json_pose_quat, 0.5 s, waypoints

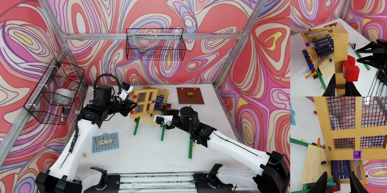R 289 -25 253, 65 67 -36, 64 -23 73, 37. L 302 115 328, 49 -72 -49, -70 -66 28, 12. Camera -119 63 905, 63 -1 -77, -2 -100 -1
{"right": {"position": [0.289, -0.025, 0.253], "rotation": [0.027, 0.541, 0.621, 0.567], "gripper": 0.037}, "left": {"position": [0.302, 0.115, 0.328], "rotation": [0.305, 0.818, -0.276, 0.403], "gripper": 0.012}}

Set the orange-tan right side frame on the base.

{"right": {"position": [0.288, -0.038, 0.258], "rotation": [-0.118, 0.672, 0.477, 0.554]}, "left": {"position": [0.342, 0.156, 0.376], "rotation": [0.226, 0.724, -0.432, 0.488], "gripper": 0.000}}
